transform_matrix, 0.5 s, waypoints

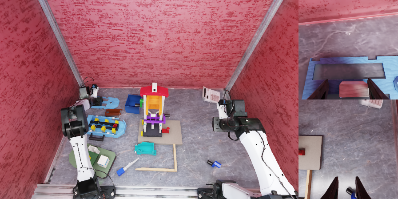R 288 -304 227, 53 0 -85, 0 -100 0, 27. L 601 429 27, 71 -7 -70, -10 -100 -1, 63. Camera -122 37 898, 65 1 -76, 2 -100 1
right matrix: 0.848 0.005 0.529 0.288 0.003 -1.000 0.004 -0.304 0.529 -0.002 -0.848 0.227; gripper: 0.027
left matrix: 0.694 -0.097 0.713 0.601 -0.072 -0.995 -0.065 0.429 0.716 -0.006 -0.698 0.027; gripper: 0.063

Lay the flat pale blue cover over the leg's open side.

right matrix: 0.849 0.005 0.529 0.288 0.003 -1.000 0.004 -0.304 0.529 -0.002 -0.849 0.227
left matrix: 0.703 -0.089 0.705 0.600 -0.067 -0.996 -0.059 0.424 0.708 -0.006 -0.706 0.022; gripper: 0.020
